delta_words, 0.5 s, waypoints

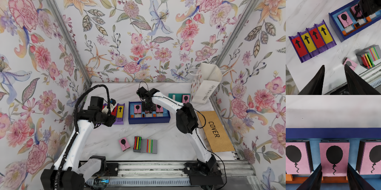R 42 811 523, 0 98 21, 100 -1 5, 54. L -199 691 382, 21 88 43, 90 0 -44, 49. Camera 881, 0 77 64, 100 0 0

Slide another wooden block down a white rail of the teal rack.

R left 2 up 58 near 13 tipaway 2 ccw 5 tipleft 2 close 13 L right 0 open 1
